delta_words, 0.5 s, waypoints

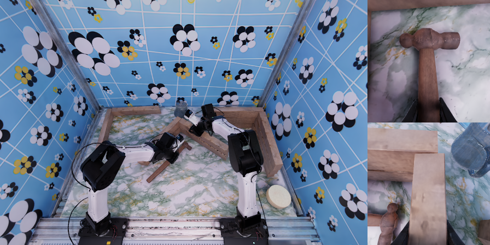R 40 796 609, -52 75 41, 59 -3 81, 35. L -60 861 476, 37 84 40, 74 0 -67, 26. Camera 882, -1 77 64, 100 1 0

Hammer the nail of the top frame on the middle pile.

R right 0 tipaway 0 close 35 L left 24 up 111 near 30 tipaway 0 close 26
